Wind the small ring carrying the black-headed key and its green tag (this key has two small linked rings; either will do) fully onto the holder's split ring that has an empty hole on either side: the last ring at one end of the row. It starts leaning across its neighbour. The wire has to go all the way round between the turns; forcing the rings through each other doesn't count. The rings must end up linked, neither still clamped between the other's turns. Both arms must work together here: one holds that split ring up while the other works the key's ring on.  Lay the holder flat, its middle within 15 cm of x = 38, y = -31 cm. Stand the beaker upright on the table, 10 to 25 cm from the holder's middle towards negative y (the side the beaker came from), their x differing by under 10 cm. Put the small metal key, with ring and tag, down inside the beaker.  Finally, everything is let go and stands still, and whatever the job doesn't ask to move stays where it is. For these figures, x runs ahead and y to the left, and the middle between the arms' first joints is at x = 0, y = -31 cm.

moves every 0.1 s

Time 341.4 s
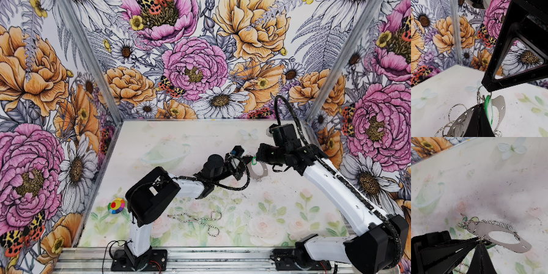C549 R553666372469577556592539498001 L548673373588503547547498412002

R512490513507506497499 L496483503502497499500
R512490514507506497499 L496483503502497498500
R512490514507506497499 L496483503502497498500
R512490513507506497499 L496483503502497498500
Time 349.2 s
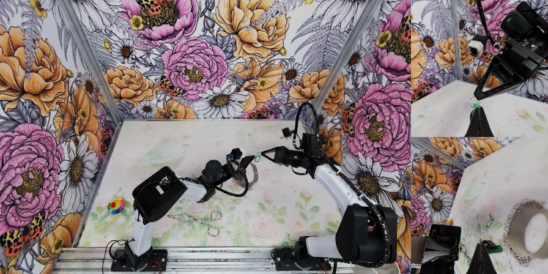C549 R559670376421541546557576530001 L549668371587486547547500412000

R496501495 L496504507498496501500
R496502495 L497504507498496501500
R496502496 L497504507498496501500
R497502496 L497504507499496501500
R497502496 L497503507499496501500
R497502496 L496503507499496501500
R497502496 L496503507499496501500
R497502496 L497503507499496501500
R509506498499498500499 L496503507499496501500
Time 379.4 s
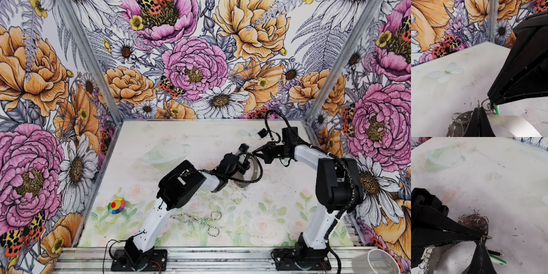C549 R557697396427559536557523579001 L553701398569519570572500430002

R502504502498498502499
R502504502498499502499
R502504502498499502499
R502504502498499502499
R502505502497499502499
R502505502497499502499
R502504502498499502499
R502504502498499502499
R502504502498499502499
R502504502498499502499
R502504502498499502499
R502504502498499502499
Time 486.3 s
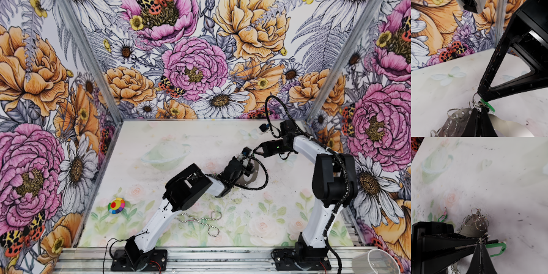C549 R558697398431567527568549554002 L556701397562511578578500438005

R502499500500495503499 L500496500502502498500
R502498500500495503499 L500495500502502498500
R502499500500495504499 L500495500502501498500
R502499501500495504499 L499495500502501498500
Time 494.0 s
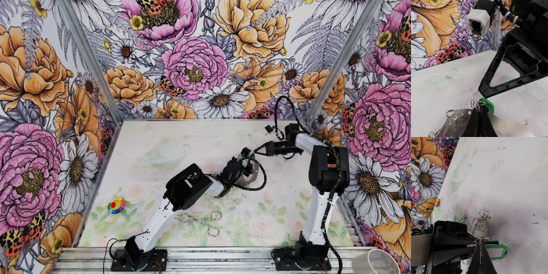C549 R560698399413546515548576545002 L556701397564508576577499436005

R501499498499500504499 L501497499
R501499498 L501497499
R501499498 L501497499
R501499498 L501497499
R501499498 L501497499
R501499498 L501497499
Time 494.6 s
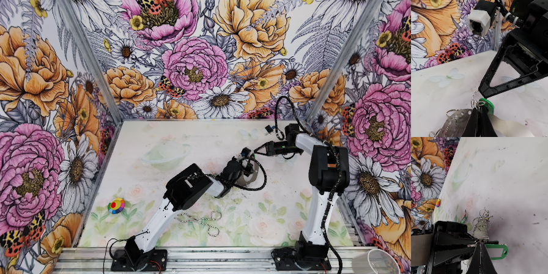C549 R560698399412546515547576544002 L556701397564508577577500436005

R501499498 L501497499
R501499498 L501497500
R500500498 L500498500
hold
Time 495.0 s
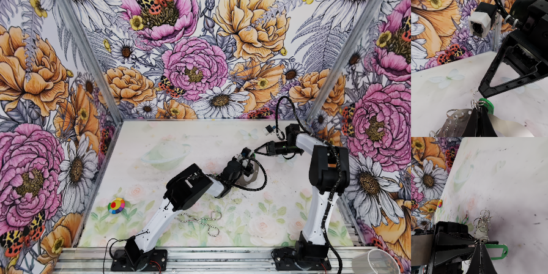C549 R560698399412544515546577544002 L556701396564507577577499436005

R500501498
R499501498
R499502498
R499502498
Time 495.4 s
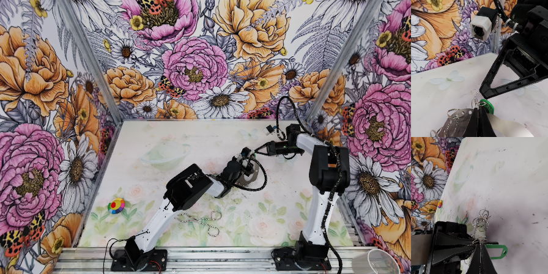C549 R561698399412544516546577544002 L556700396564506577577499436003

R498501497 L500503500
R496499497 L500505500
R496498497 L500506500
R496498497 L500506500498500502500
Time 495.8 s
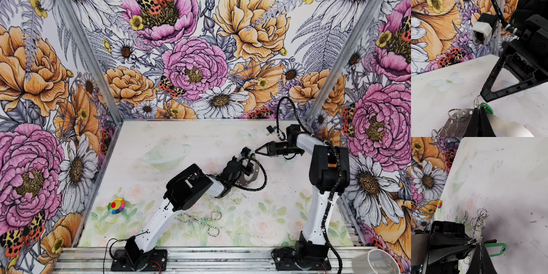C549 R561699399412544516546577543002 L556699397564505577577499436003

R496498497 L500506499498501503500
R496498497 L500506499498501503500
R496498497 L500507500498500503500
R496498497 L500507499498500503500
R497499498498500504499 L500507499498501503500
R497500498496502508499 L500507499498500503500
R498500498493504511499 L500507499498501503500
R498500498492505514499 L500507499498501503500
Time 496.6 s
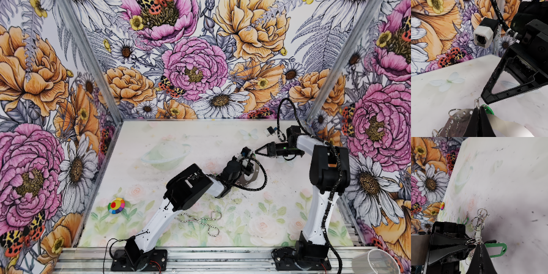C549 R561699399410541517544581539001 L556699397564505577577499436003

R498499499491505514499 L500506499498501502500
R498499500491505514499 L500507499498501503500
R498499501491505514499 L500507499498501503500
R498499501492505514499 L500506499498501502500
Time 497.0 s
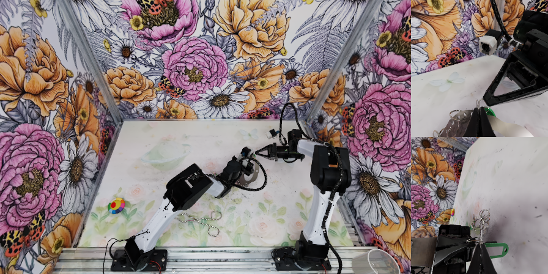C549 R561700398407531519536589528001 L556699397563505577577499437003

R498499501492505514499 L500507499498501502500
R498498501492506514499 L500506499
R498497501491506513499 L500505499
R499496502492506512499 L500504499
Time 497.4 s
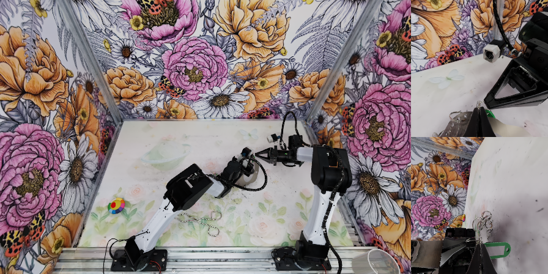C549 R561703398405521523525596516001 L556701396564507577577499436003

R499492503493506511499
R499491504493506510499
R499490504493507509499 L499498500
R499489504493507509499 L499498500
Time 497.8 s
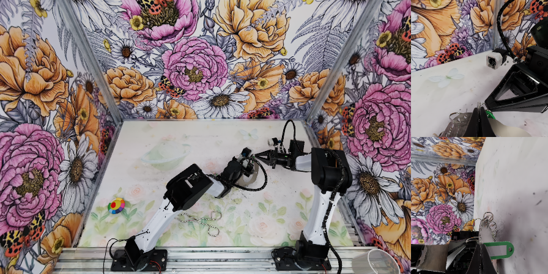C549 R561704397405514528516599504001 L556701396564508577577500436003

R499489504497505507499 L499498500
R499490505500503504499
R499491505502501502499
R499493503503500501499
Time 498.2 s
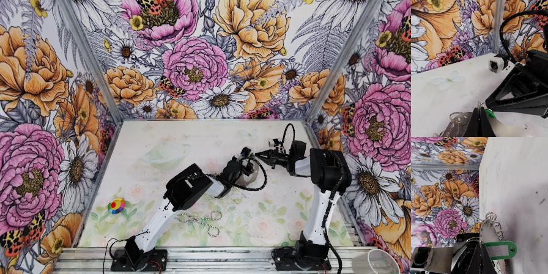C549 R561702398405511530511599498001 L556700397563506577577499437003

R499495502504500500499 L501503499
R499496502504500500499 L501504499
R499496501504500500499 L501504498
R499496501504500500499 L501504498
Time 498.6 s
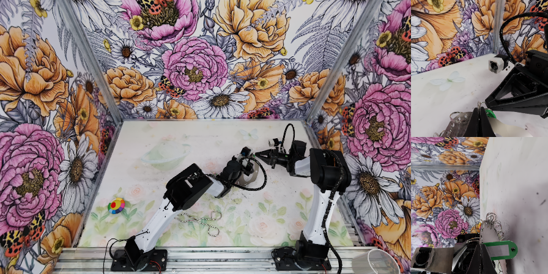C549 R561702398405510531510599498001 L556700397563505577577499437003

R499496501504500499499 L501504498
R499496501504500499499 L501505498
R499496501504500499499 L501505498
R499496501504500499499 L501505499
R499496501504500499499 L501505499
R499496501504500499499 L500505499
R499496501504500499499 L500505499
R499496501504500499499 L500505499
R499496501504500499499 L500505499
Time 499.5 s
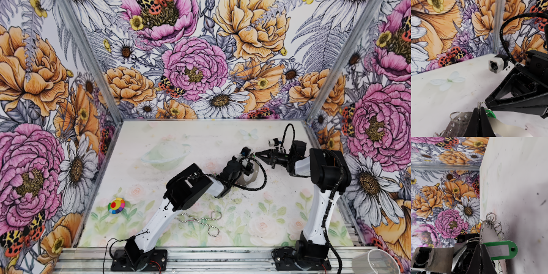C549 R561702398405510531510599499001 L556699397563505577577499437003

R499496501503500499499 L500505499
R499496501 L500505499
R499497501 L500504499
R499497501 L500504499
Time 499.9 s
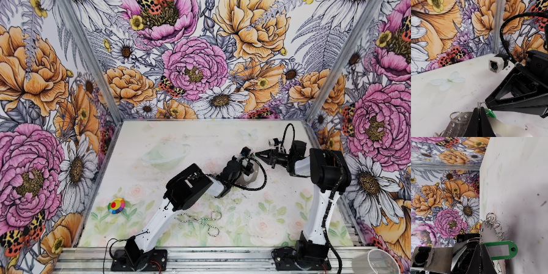C549 R561702398405510531511599500001 L556699397563505577577499437003

R499497501 L500504499
R499496501 L500504499
R499497501 L500504499
R499497501 L500504499
R499497501 L500504499
R499497500 L500504499
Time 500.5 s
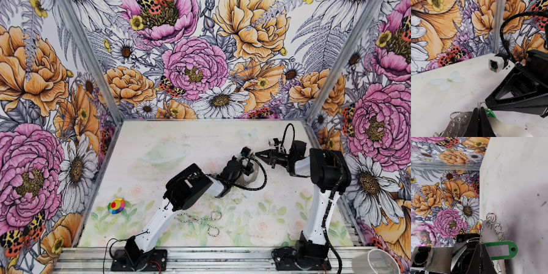C549 R561702398405510531511599500001 L556700397563506577577499437003

R499496501 L500504499
R499497500 L500504499
R499496500 L500503499
R499496500 L500503499
R499496500 L500503499
R499496500 L500503499
R499496500 L500503499
R499496500 L500502499
R499496500 L500502499
R499495499 L500500498
R499493499501500501499 L499499498501500500500
R498492498 L499497497
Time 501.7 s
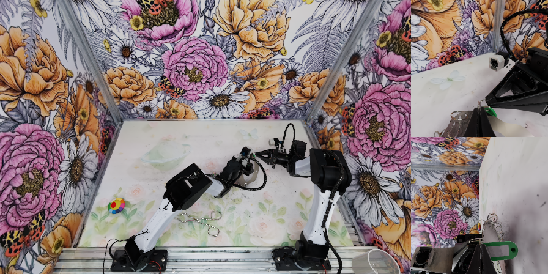C549 R561702398406510531511599500001 L556700397564507577577499436003

R497491497500500502499 L498495496
R497488496499500502499 L497492496502500499500
R497486496 L497490496503499498500
R496484496499500503499 L497488495504499498500
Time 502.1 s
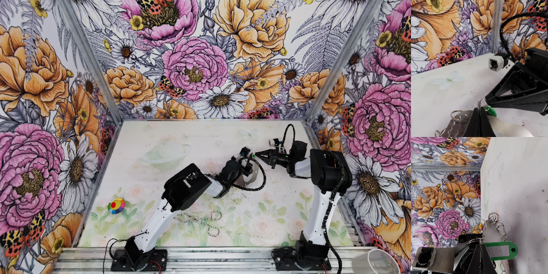C549 R561700397406510532509600498001 L555698395564506576576499435003

R495485496499500503499 L496488495504499498500
R494485494498500503499 L495487494504499497500
R494484494498500503499 L495486493504499497500
R494483493498500503499 L495484493505499497500
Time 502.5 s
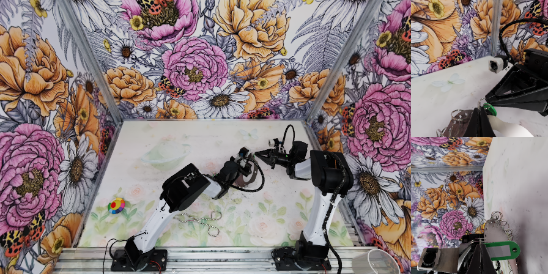C549 R559697395406508532507600495001 L553696394565503576576499435003

R493483493498500503499 L495484492505498497500
R493484492498500504499 L494484492505498497500
R492484492498500504499 L494484491506498496500
R492484491498500504499 L493484492506498496500
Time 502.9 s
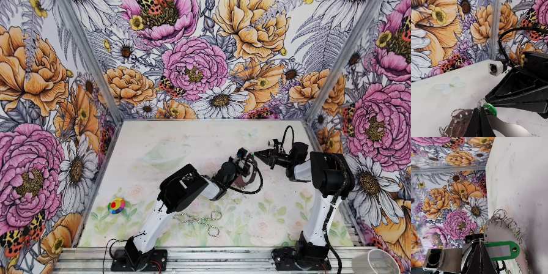C549 R557694393406506533504600492001 L551692391565500576576499435003

R492483491498500504499 L493484491506498496500
R492483491498500503499 L492484491505498496500
R491484491498500503499 L492484491505498496500
R491485491498500503499 L492485491505498496500
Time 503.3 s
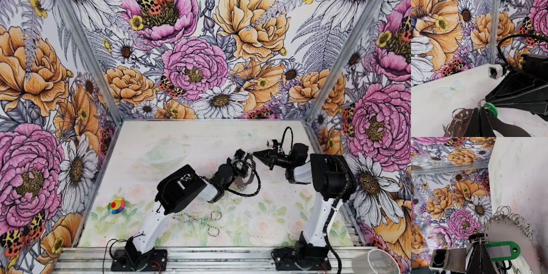C549 R555690390406505532501599489001 L549689389565496576576499435003

R492487491497501504499 L493486491505497497500
R492488491497501504499 L493487491505497497500
R492489491498500503499 L493487492505497497500
R493489492499500503499 L492488493505497496500
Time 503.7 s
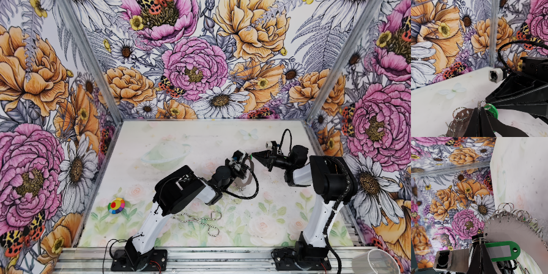C549 R553688388406503533498599485001 L547686386565492576576499435003

R493489493499500503499 L493489494505497496500
R495491495 L495491496504497497500
R495492495 L495491496504497498500
R495492495500500502499 L495491496503497498500
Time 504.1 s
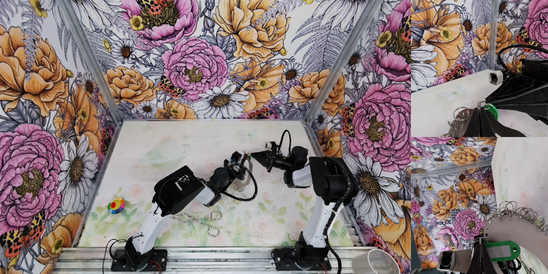C549 R552686386406502534497599484001 L546685385565490575576499435003

R495493494 L495492495503498498500
R496493495500500502499 L496492496503498497500
R496494496 L497493497503498498500
R497494497 L497494497503498498500
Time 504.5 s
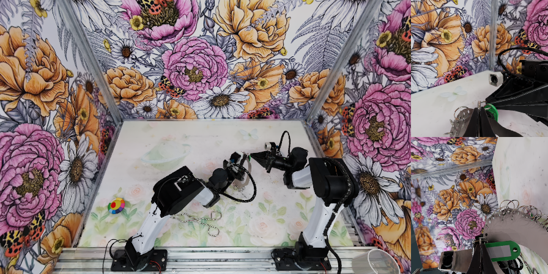C549 R551685385406502534496598483001 L545684384565488575576499435003

R497495498 L498494498503498498500
R498495498 L498494498502498498500
R498496498 L499495499502498499500
R499496498 L499496499502498499500
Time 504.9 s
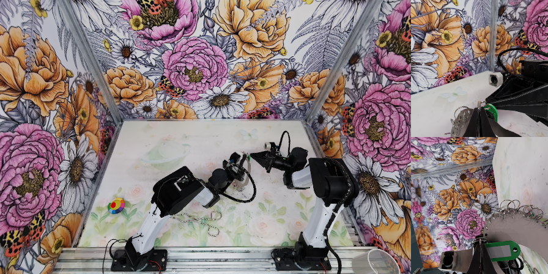C549 R550685385406502534495598483001 L545684384565488575576499435003

R499496498 L499496499502498499500
R498496498 L500496499502498499500
R498496498 L499496499502498499500
R499496498 L499496499502498499500
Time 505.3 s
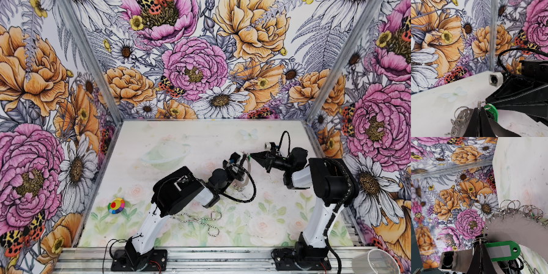C549 R550685385406502534495598483001 L545684384565488575576500435003

R498496498 L499496499502498499500
R499496498 L500496499502498499500
R499496498 L500496498502498499500
R499496498 L499496500501498498500
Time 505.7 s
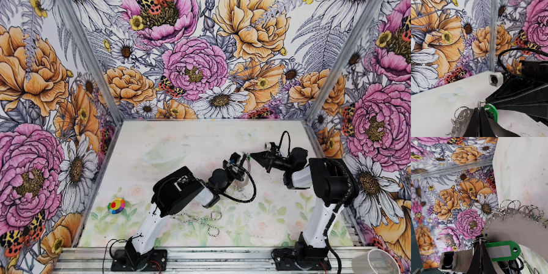C549 R550685385406502534495598483001 L545684384565488575576500435003

R499496498 L499496500501498498500
R498497498 L499496500501498498500
R498497499 L499496500
R499498499 L499497500
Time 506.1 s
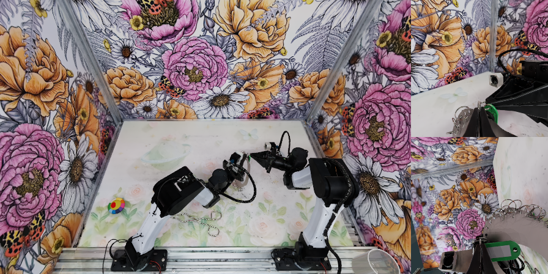C549 R550685385406501534495598483001 L545683383564487575576500435003

R499498499 L499498500
R499498499 L499498500
R499498499 L499498500
R499498499 L499498500
R499499499 L499498500
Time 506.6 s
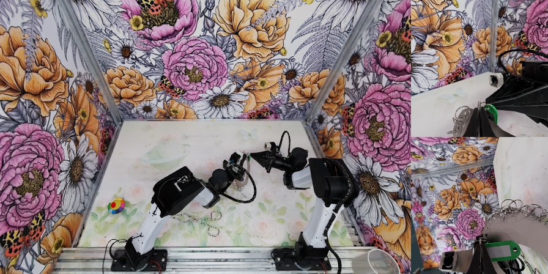C549 R550685385406501534495598483001 L545683383564487576576500435003

L499498500
hold
hold
hold
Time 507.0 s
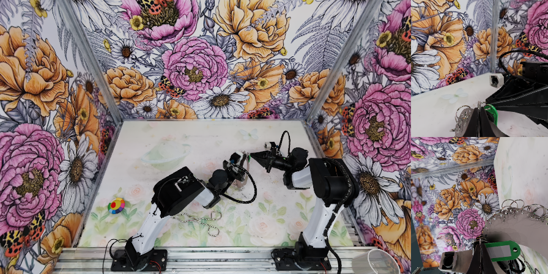C549 R550684385406501534495599484001 L544683383563486576577499436003

hold
hold
hold
hold
hold
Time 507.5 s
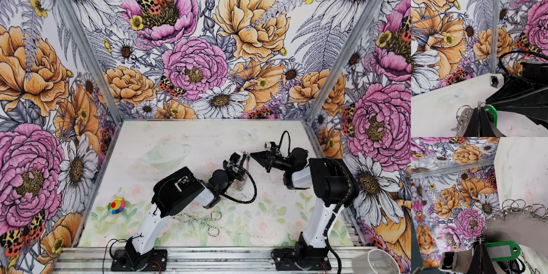C549 R550684385406501534495599484001 L544683383563486576577499436003

L500501500500500500514
L500501500500500500505
L501502500
L501505500
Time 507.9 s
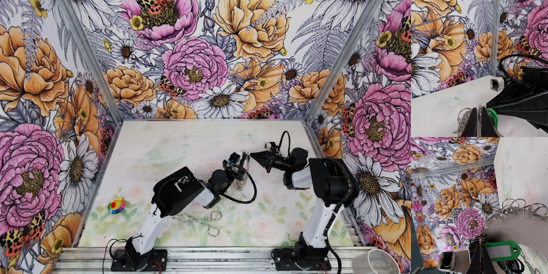C549 R550684385406501534495599484001 L544681383562484576577499437006

L502506500
L501507501499500503500
L501507501498500503500
L502507501498501503500
L502507500498501503500
L502507500498501503500
L503507500498501503500
L502507500498501503500
L502507500498501503500
L502507500498501503500
L503507499498501503500
L503507499498501503500
L502507500498501503500
L502507500498501503500
L502507500498501503500
L502507500498501503500
L502507500498501503500
L502507500498501503500
L502507499499501503500
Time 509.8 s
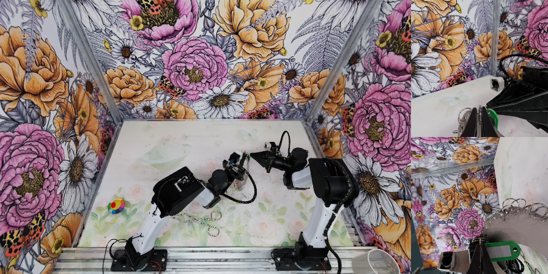C549 R550684385406501534495599484001 L544681383562484577577499437006

L502506500
L502505499
L501504499
L501503500
L501503500
L501503499
L502503499
L502503499
L501503499
L501503500498500502500
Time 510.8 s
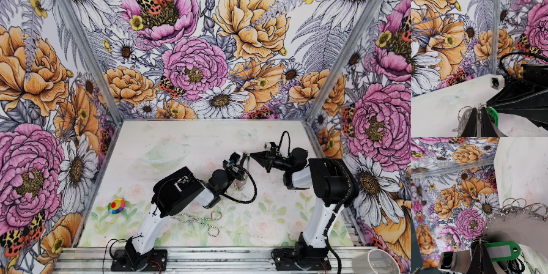C549 R550684385406501534495599484001 L544682383562485577577499437006

L501503500497500503500
L501503500496500504500
L500502500495500504500
L500503500494500505500
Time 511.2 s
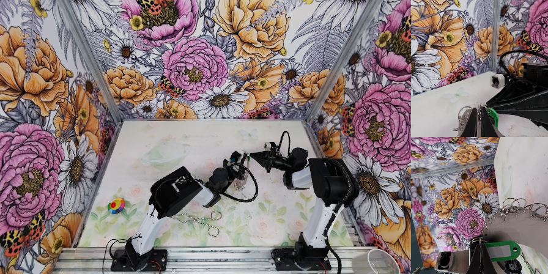C549 R550684385406501534495599484001 L544681384563489577578500437006

L500505500493500506500
L500507499492500506500
L500509500491500507500
L500510500490500507500
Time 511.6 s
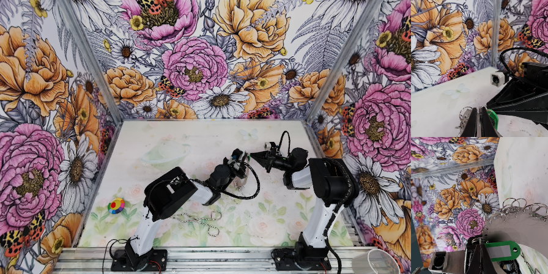C549 R550684385406501534495599484001 L544681383563497577578501437006

L500510500489500507500
L501509500489500507500
L501508501489500507500
L502506501489500508500
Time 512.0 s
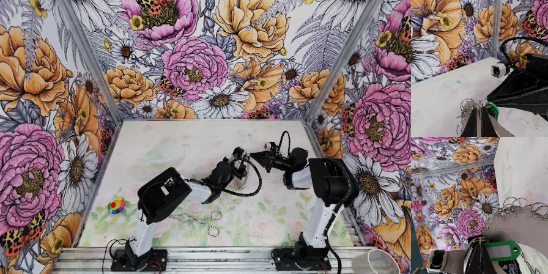C549 R550684385406501534495599484001 L544682383563509577578501437006

L503504502489500508500
L503502501489500507500
L502502501488500507500
L502503501488500507500
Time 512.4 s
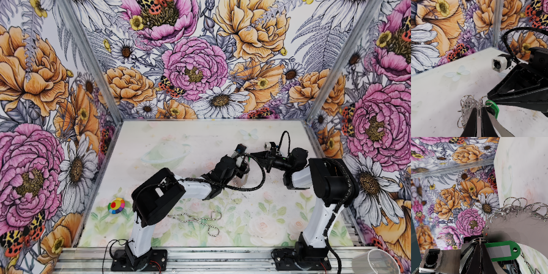C549 R550684385406501534495599484001 L544683383561522576578502437006

L502503501488500508500
L502503500488501508500
L502503499488501508500
L501503499488501508500
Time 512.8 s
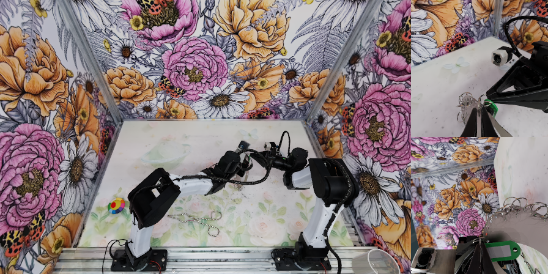C549 R550684385406501534495599484001 L544683383559535573577502437006

L501502499488500508500
L500502499488500507500
L499501499488500507500
L499501499488500507500
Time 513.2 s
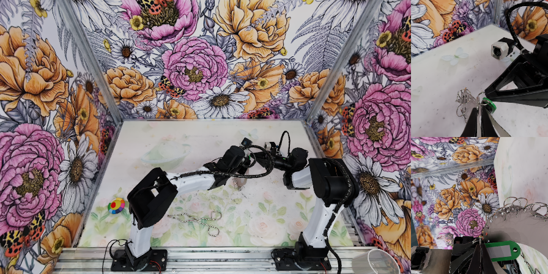C549 R550684385406501534495599484001 L545683383555547569577502436006

L499501500489500507500
L498501500489500507500
L498504501489499507500
L498507501489499507500
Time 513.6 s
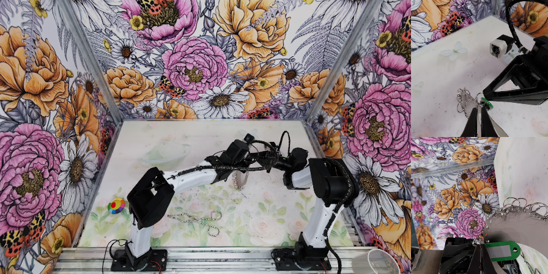C549 R550684385406501534495599484001 L545680382553555565577502436006

L498511502489499507500
L497516502488499507500
L497520502488499508500
L498523502488499508500
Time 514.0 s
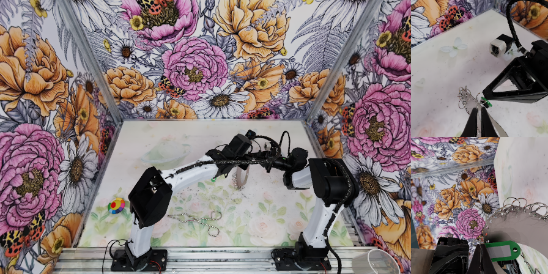C549 R550684385406501534495599484001 L545677382550561561577501436006

L498522502489499508500
L498521502490499507500
L498520503491499507500
L498519503492498505500
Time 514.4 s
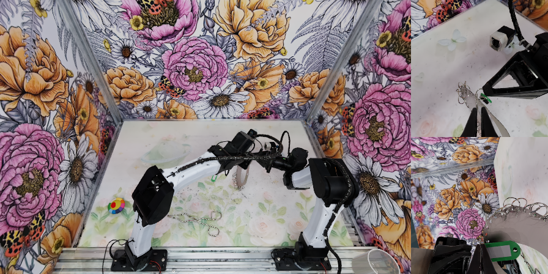C549 R550684385406501534495599484001 L544678382547567557576502436006

L499518504494498504500
L499518504495498503500
L500517505496499502500
L502516506496499501500
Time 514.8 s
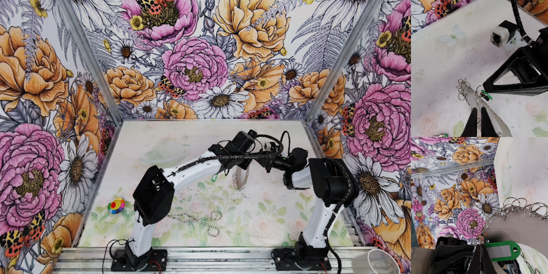C549 R550684385406501534495599484001 L544679381545570556577502436006

L502514506497499501500
L502514506497499501500
L502514506497499501500
L502514507497498501500
L502514507497498501500
L502514507497498501500
L502514506497499501500
L502514506497499501500
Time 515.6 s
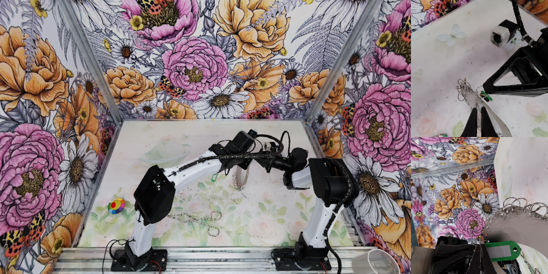C549 R550684385406501534495599484001 L544680381545570555577501436006

L501512505
L501509504
L501507504
L501507504
L501507504
L501507504
